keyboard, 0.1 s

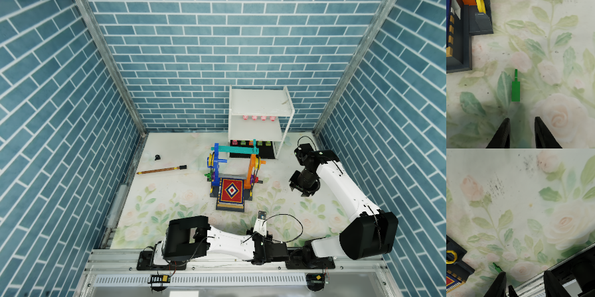R 327 734 357, 1 100 0, 77 -1 -64, 40. L 159 846 230, 20 73 65, 97 -6 -23, 27. Camera 892, 0 78 63, 100 0 0

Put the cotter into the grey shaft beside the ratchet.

R> f1 L> x1
